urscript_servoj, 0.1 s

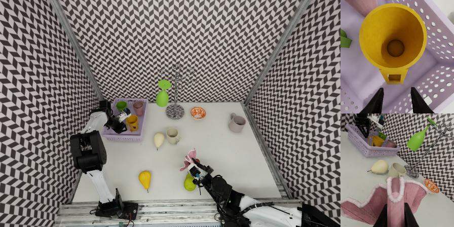R joints 63 62 13 40 25 -26, 214 -48 168, 79 59 -16, 59 -64 49, 18. L joints 17 112 89 -51 19 51, 425 382 94, 33 -24 -91, -59 -81 0, 42. Camera -69 44 879, 63 5 -77, 9 -100 1
servoj([1.0917, 1.0763, 0.2245, 0.6912, 0.4388, -0.4521]) # right
rq_move(207) # right
servoj([0.3021, 1.9528, 1.5471, -0.8935, 0.3402, 0.8905]) # left
rq_move(142) # left

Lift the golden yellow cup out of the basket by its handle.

rq_move(255) # right
servoj([0.2780, 2.0001, 1.5177, -0.8006, 0.3282, 0.8489]) # left
rq_move(141) # left
